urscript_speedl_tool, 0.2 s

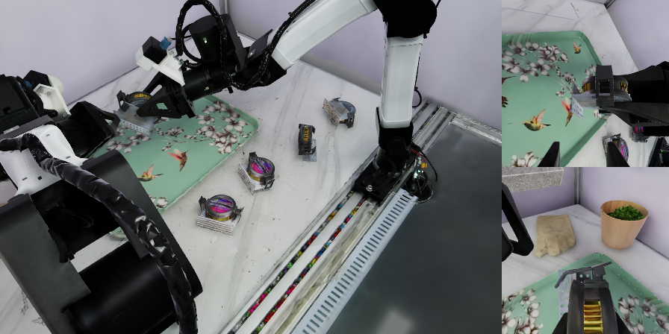R -202 464 570, -93 30 -21, -24 -6 97, 28. L -247 442 487, 21 48 85, 77 -62 17, 31. Camera 648, 1 75 66, 100 -1 0

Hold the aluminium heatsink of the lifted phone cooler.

speedl(in_tool([0.010, 0.026, -0.003, 0.00, 0.10, -0.04]), a=5) # right
rq_move(253) # right
speedl(in_tool([0.005, 0.006, 0.024, -0.06, -0.02, -0.03]), a=5) # left
rq_move(171) # left
